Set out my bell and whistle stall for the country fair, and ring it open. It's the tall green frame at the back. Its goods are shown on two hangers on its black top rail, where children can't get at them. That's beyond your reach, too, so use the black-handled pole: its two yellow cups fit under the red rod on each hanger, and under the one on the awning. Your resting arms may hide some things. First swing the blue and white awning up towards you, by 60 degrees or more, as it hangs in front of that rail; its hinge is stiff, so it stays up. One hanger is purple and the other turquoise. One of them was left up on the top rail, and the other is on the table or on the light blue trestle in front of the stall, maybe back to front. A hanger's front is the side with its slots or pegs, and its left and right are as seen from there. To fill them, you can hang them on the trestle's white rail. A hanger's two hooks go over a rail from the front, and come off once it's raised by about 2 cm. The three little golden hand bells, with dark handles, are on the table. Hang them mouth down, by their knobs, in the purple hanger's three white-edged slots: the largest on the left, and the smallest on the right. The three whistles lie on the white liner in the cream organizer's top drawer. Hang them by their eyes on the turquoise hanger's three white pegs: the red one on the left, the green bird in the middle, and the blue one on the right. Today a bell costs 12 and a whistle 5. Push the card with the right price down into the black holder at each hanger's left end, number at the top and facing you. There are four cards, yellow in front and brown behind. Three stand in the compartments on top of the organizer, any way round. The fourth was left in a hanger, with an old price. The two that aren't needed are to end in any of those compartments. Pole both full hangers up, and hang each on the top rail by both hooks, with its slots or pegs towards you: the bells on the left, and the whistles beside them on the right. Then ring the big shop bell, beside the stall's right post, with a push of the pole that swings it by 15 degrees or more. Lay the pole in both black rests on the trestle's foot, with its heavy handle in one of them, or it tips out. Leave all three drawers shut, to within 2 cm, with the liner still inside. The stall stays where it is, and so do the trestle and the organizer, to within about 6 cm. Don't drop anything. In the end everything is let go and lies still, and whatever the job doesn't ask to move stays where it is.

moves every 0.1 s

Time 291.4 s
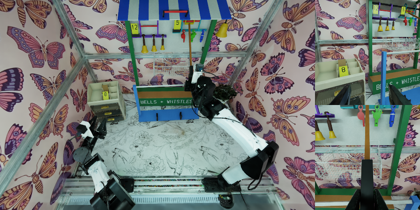C551 R547614391496505600600500504017 L426644340526473593596500474050

R498501499
hold
hold
hold
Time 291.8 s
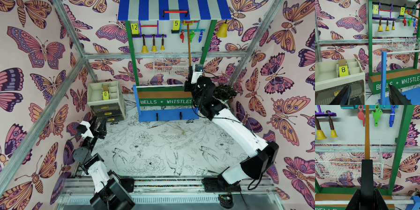C551 R546614391495505600600500505017 L426644340526473593596500474050

hold
hold
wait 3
R499502497499502500490
R498504494499504500490
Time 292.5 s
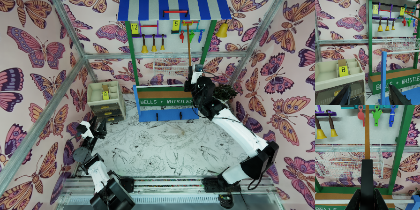C551 R546615391495506600600500505017 L426644340526473593596500474050

R494507492498504499490
R492509492498504499490
R490510492497503499490
R493511494497502499490
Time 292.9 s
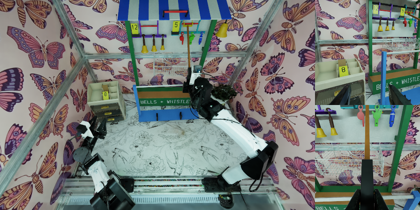C551 R544616389497507600600500503017 L426644340526473593596500474050

R496511496496502499490
R498512496496502499490
R498513495496502499490
R497514494496501499490
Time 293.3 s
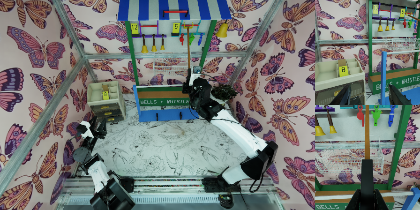C551 R544616389498509600600501502017 L426644340526473593596500474050

R497516493495501498490
R498516493495501498490
R498515494496501497490
R499514494496500497490
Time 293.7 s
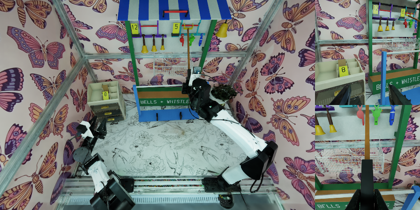C551 R544617388499510600600502501017 L426644340526473593596500474050

R499514495496500497490
R499514495496500497490
R498514495496500497490
R498513496497500497490
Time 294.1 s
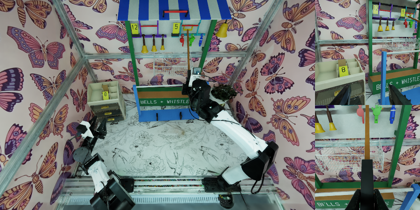C551 R544618387499511599600501501017 L426644340526473593596500474050

R499510498498500498490
R500506499
hold
hold
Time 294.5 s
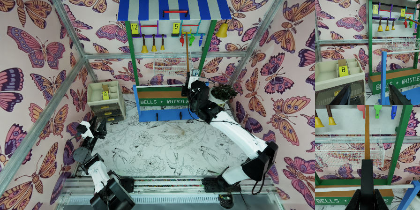C551 R544621387499513599600499501017 L426644340526473593596500474050

hold
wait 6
R499498497501503500490
R499497494501505499490
R497497491501506499490
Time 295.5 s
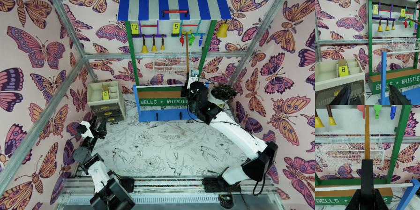C551 R543621386500513599600499500017 L426644340526473593596500474050

R497496491501506499490
R498496491502506499490
R497495491502506500490
R498494490502505500490
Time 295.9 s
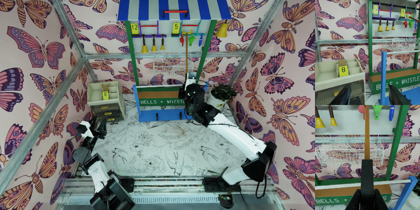C551 R541620382504511599600498496017 L426644340526473593596500474050

R500494491501504500490
R502494493501503500490
R503491491
R502489488501501501490
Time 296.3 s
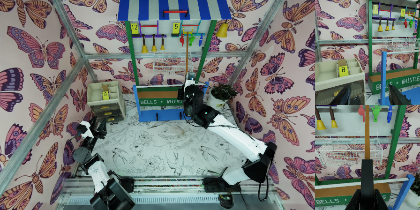C551 R540619379506510599600498494017 L426644340526473593596500474050

R502491490
R502494494
R503498499
hold
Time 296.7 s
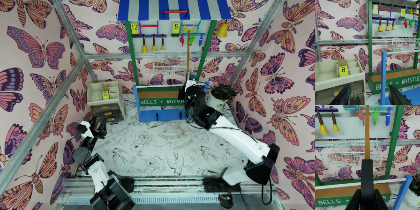C551 R540616377506509599600499494017 L426644340526473593596500474050

hold
hold
hold
hold
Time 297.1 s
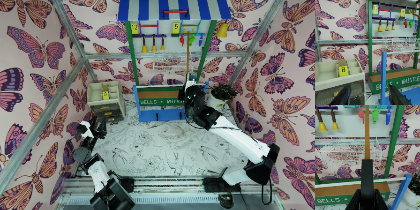C551 R540617377506510599600498494017 L426644340526473593596500474050

R500498501
R500498501
hold
hold
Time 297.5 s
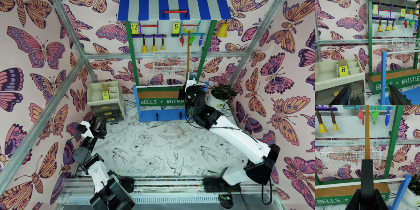C551 R540616377507509599600498494017 L426644340526473593596500474050

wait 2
R498501493500498500490
R496501484500496500490
R510502480500494499490
R526504478500492499490
R544504479501492499490
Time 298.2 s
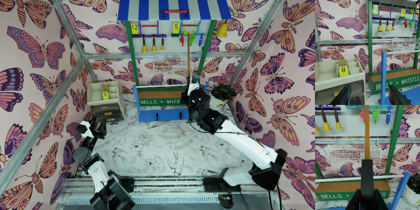C551 R544617371502510600600499498017 L426644340526473593596500474050

R553503482502492499490
R553505483502493499490
R548506483502492498490
R541507485501492498490
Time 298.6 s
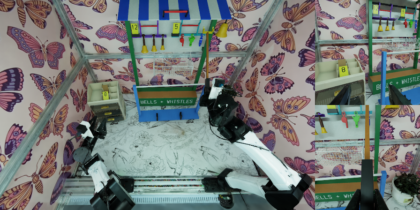C551 R566615366502506600600502498017 L426644340526473593596500474050

R536509487501492497490
R529510492501492497490
R525513496500492497490
R521513501500492497490
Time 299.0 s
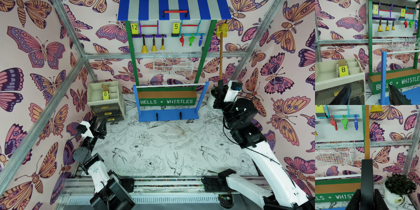C551 R580616363502503600600502498017 L426644340526473593596500474050

R520513503501493497490
R518514506501493497490
R518511508502493497490
R517509509502495498490
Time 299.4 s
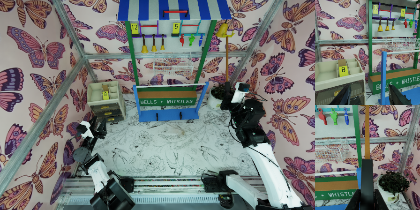C551 R591620365503505600600502497017 L426644340526473593596500474050

R516508510502496498490
R506507508502495498490
R499506506502495498490
R494504503502495498490
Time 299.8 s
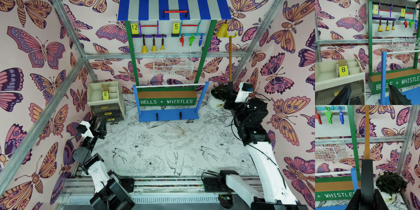C551 R595621367502505600600502498017 L426644340526473593596500474050

R495502502502496498490
R496502502502497498490
R497503502502498498490
R498502501501498498490
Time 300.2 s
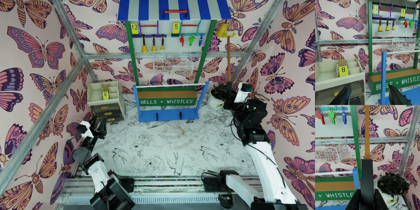C551 R594622367500504600600501500017 L426644340526473593596500474050

hold
hold
hold
hold
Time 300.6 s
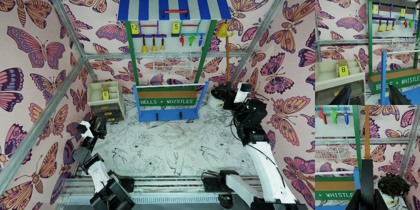C551 R593622368498503600600500502017 L426644340526473593596500474050

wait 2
R500500505
R499499509
R499498515
R499496517
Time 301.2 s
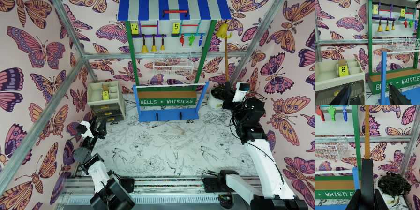C551 R594624371498506600600500502017 L426644340526473593596500474050

R498491517
R498485515504500500490
R498483515504500499490
R498482515504500499490
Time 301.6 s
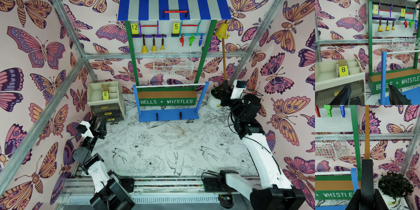C551 R594626376498508600600500502017 L426644340526473593596500474050

R498482511505500499490
R498482509505500500490
R498482508505500500490
R498484510504500500490
